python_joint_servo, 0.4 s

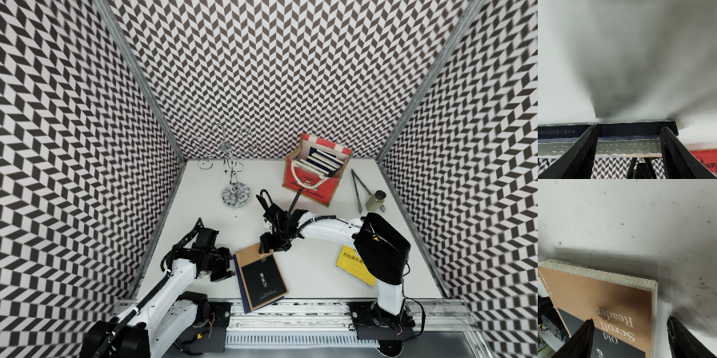R joints 52 115 76 -33 -23 39, 208 75 33, -15 44 -88, 25 -85 -47, 62. L joints -8 58 21 -40 22 -114, 150 218 22, 13 -40 -91, 97 23 4, 54. Camera -42 64 796, 63 1 -78, 0 -100 -1
right.servo_j([0.913, 2.014, 1.325, -0.581, -0.396, 0.685])
right.gripper.move(0.062)
left.servo_j([-0.146, 1.016, 0.361, -0.691, 0.379, -1.984])
left.gripper.move(0.054)

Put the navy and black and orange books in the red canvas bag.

right.servo_j([0.906, 2.012, 1.315, -0.551, -0.410, 0.679])
